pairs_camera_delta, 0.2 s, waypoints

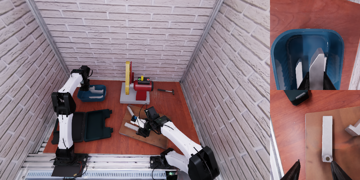R 28 272 795, -56 44 70, 34 -65 68, 52. L -425 -8 1004, -26 43 87, -6 -90 43, 19. Camera 887, 3 -65 -76

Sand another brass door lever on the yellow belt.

R: position x=+0 y=+0 z=+0 rotation rx=+0.2 ry=+0.6 rz=+0.1 grip=-1 | L: position x=+0 y=+0 z=+0 rotation rx=-0.3 ry=+0.1 rz=+0.2 grip=-19
